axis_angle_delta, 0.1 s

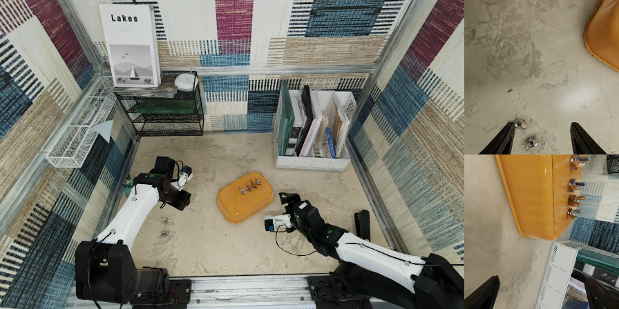R 266 -144 99, 78 28 -55, 52 19 83, 88. L 290 253 124, 27 -14 -95, -48 -88 -1, 61. Camera -106 52 891, 62 0 -78, -2 -100 -1

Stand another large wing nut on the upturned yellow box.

right position: 0.0 0.0 0.0; rotation: 0.68 -0.72 -0.15 0.1; gripper: 8.9
left position: -2.6 6.1 -0.6; rotation: -0.10 0.09 0.99 5.1; gripper: 6.1
